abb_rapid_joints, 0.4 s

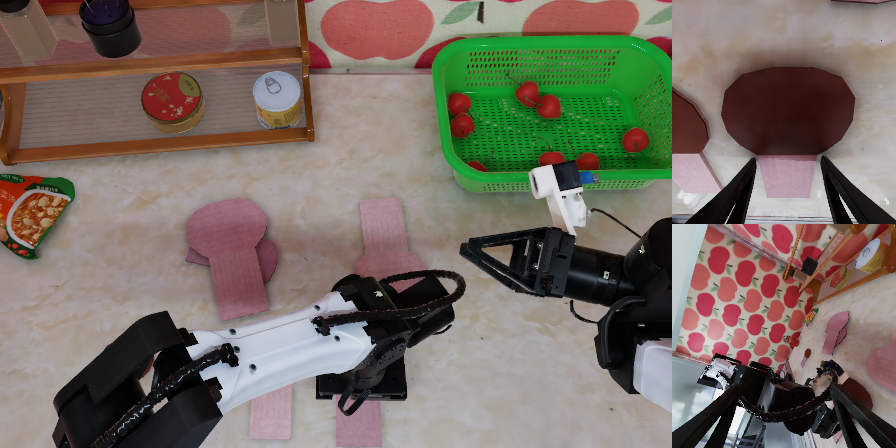R joints -3 83 30 54 -77 66, 302 -152 229, 26 96 -1, 39 -11 -92, 93. L joints -58 122 87 -55 0 -58, 210 -28 16, 0 1 -100, -1 -100 -1, 66. Camera 0 1 848, 48 0 -88, -1 -100 0
T_ROB_R: MoveAbsJ [-2.9,83.3,29.8,53.7,-77.2,66.1], vmax, fine, tool0;
T_ROB_R: g_MoveTo 93.4;
T_ROB_L: MoveAbsJ [-57.8,122.5,87.1,-55.5,-0.4,-58.1], vmax, fine, tool0;
T_ROB_L: g_MoveTo 65.7;

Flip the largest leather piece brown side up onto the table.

T_ROB_R: g_MoveTo 93.3;
T_ROB_L: MoveAbsJ [-57.7,121.3,88.9,-57.8,0.1,-58.0], vmax, fine, tool0;
T_ROB_L: g_MoveTo 86.5;
